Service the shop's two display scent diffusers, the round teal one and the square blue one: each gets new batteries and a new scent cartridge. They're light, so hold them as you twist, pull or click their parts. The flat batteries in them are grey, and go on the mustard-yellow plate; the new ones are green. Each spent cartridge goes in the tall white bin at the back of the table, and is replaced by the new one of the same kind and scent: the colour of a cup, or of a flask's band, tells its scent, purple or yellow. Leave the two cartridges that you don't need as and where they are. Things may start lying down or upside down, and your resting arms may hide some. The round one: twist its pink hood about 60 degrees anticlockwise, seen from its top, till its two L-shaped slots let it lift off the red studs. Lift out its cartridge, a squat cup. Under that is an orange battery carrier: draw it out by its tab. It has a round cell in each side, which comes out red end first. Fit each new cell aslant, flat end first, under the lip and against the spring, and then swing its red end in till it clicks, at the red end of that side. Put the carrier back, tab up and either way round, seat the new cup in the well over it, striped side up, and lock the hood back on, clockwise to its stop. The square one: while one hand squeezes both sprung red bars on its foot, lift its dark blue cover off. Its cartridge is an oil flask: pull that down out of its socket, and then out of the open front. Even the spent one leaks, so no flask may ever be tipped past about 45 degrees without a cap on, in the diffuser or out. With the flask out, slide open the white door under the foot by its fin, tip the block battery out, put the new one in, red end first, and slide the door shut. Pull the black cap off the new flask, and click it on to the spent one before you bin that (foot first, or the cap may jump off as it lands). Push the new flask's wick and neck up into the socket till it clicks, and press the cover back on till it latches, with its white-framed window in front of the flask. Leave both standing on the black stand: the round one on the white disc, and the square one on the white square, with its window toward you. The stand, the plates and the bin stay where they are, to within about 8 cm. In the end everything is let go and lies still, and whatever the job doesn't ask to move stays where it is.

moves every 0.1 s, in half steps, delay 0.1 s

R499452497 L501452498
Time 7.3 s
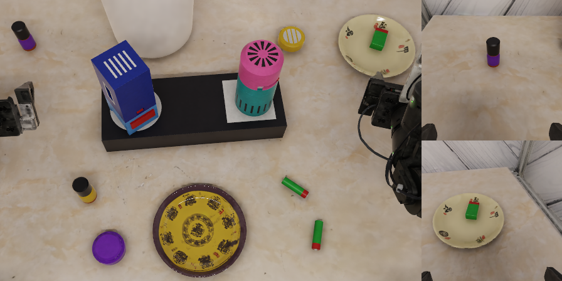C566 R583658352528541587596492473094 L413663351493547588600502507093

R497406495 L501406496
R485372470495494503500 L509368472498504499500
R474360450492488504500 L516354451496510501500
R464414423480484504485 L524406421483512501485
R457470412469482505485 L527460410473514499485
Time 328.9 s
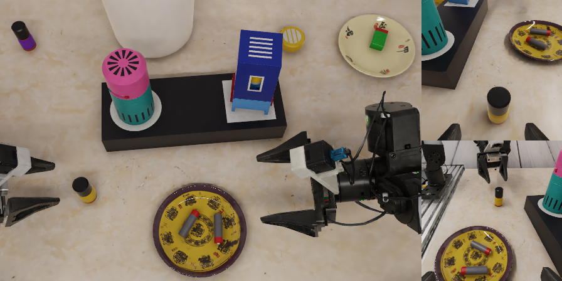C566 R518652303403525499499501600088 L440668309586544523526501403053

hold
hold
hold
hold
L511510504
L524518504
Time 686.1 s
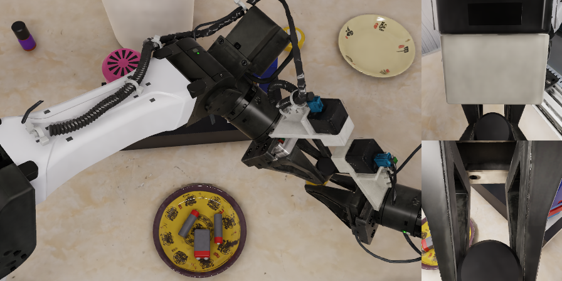C566 R535647305422543546552502586027 L538638303577545455450499414025

R497488501 L497508501
R497488501 L497506501
R497488501 L497506501
R497490501 L498506499
R497490501 L498506499
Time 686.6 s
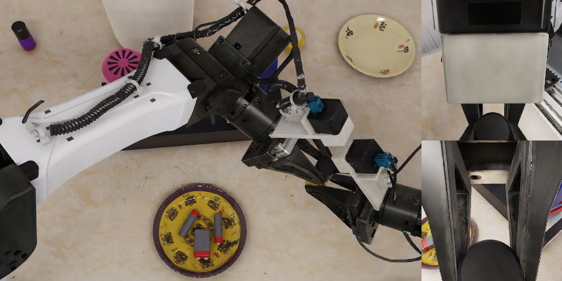C566 R535647305422543545551502586027 L538638303577545455450499414025

R497492501 L498506499
R497492503 L497504501
R497492501 L498504499
R497492501 L498504499
R497492501 L498504499
R497492501 L497504501
R497492501 L497504501
R497492501 L498504499
R497492501 L498504499
R497492501 L500496500
R499492502 L498488499
R499492502 L500480500
R499492502 L500472500
R499494504 L499474502
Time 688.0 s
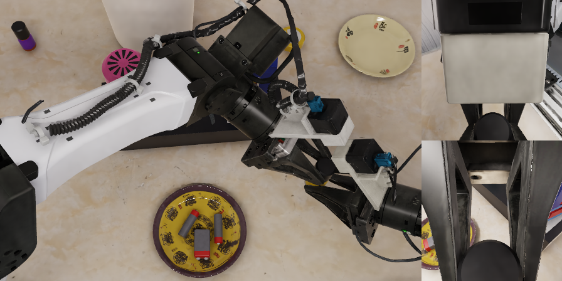C566 R535647305421542545550502586027 L538637303577545455450498413025

L499478502
L502482501
R503502503 L502482501
R503502503 L502482501
R503502503 L502482501
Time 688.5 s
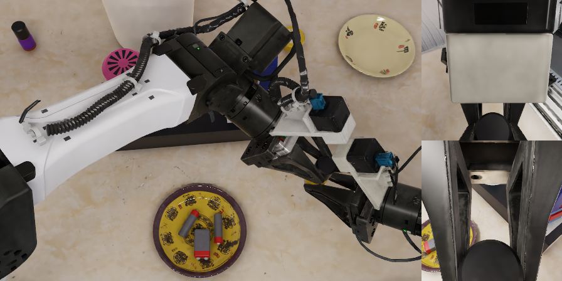C566 R535646305421541545550502587027 L537637303576546455450497413025

R502504501 L502484501
R502506501 L502486501
R502508501 L503486499
R503508499 L503488499
R503508499 L503490499
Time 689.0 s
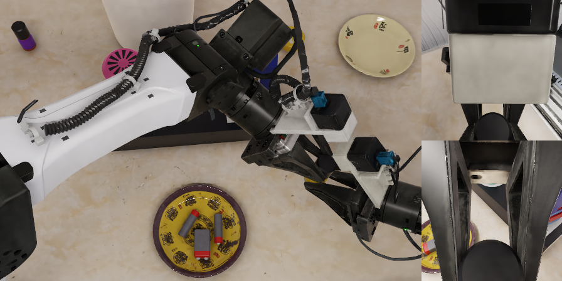C566 R535645306421541545550501587027 L537636304576547455451497413025

R503508499 L503490499
R503508499 L503490499
R503508499 L503490499
R503508499 L502490501
R503508499 L502492501
R503508499 L502492501
R503508499 L502492501
R503508499 L502492501
R503508499 L502492501
R503506499 L502492501
R503506499 L502492501
R503506499 L502492501
R503506499 L502492501
R501506498 L502492501
R501506498 L502498501
R501506498 L502502501
R501508498 L502504501501500498526
R501506498 L502502501501500496526
R501506498 L500504500501500498522
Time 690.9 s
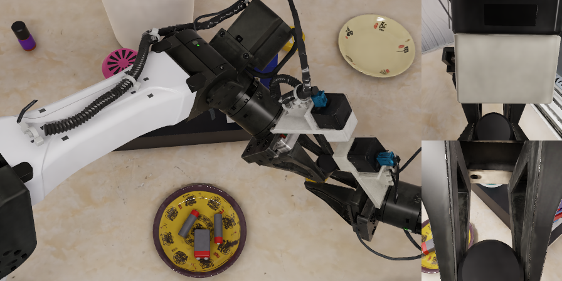C566 R535645306421540546550499587027 L538635304577546456451499413038

R501506498 L496508494
R501508498 L492510491494500504500
R501508498 L493510489494502504500
R503508499 L477500499492502504500
R503508499 L464492507494502504500
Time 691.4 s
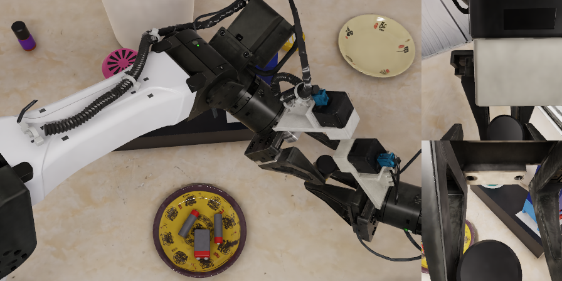C566 R534644305421540546549499587027 L539635305578546457451501413049

R503506499 L457486509495502503500
R502506501 L463482509
R502504501 L468472506
R502504501 L475464500497504495500
R502504501 L475460498497506495500
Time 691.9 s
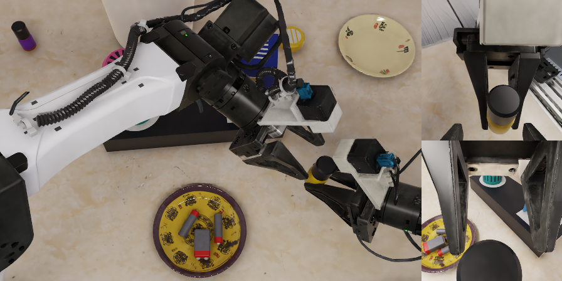C566 R534645305421541545550500587027 L533637307576548457452497412049

R502504501 L477456501498504493500
L477458501498504493500
L477462501498504493500
L477460499498504493500
L482460498500504494500
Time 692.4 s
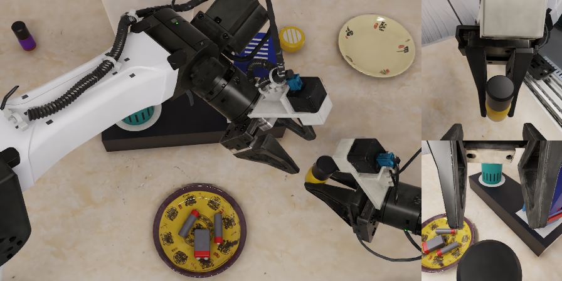C566 R535645305421541546550500587027 L530635309576549457452497412049

L485464495500504494500
L490466492500504494500
L490468492498504493500
L492466493498504493500
L492466493499504491500
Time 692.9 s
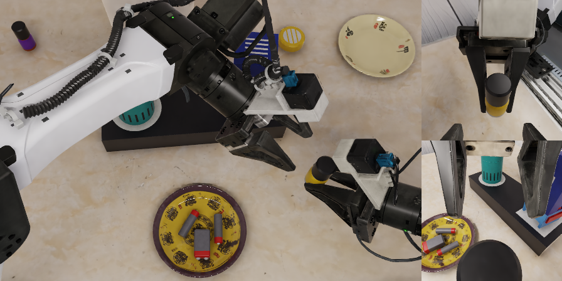C566 R535645305421541546550500587027 L529634309576549456451497413049

L493470496500502494500
L495478496
L497486497
L499492497
hold
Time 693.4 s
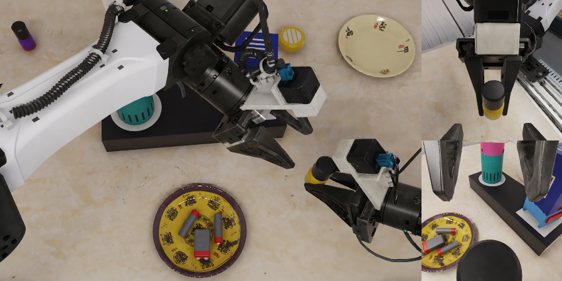C566 R535645305421541546550500587027 L528630309576546455450498413049

hold
hold
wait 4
R487480519500504500490 L474502502500492500500
R475458536500506500490 L447500501500484500500
R467436556502508501490 L425496505500476500500
